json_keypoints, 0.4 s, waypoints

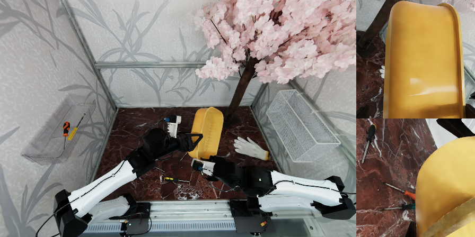R 158 -53 258, 69 50 -52, 71 -34 62, 3. L 227 -8 357, 48 -87 -12, -58 -42 70, 94. Camera -121 63 886, 64 -1 -77, -2 -100 0
{"right": {"points": [75.1, -112.6, 320.4, 149.8, -48.6, 250.6, 166.4, -56.5, 265.0]}, "left": {"points": [169.6, 96.5, 371.8, 194.0, -31.7, 397.1, 260.4, 16.1, 317.4]}}

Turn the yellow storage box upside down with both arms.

{"right": {"points": [74.7, -112.2, 320.2, 150.0, -47.8, 251.8, 164.3, -54.5, 264.0]}, "left": {"points": [172.8, 90.1, 380.3, 195.9, -37.5, 409.7, 265.3, 8.4, 330.7]}}
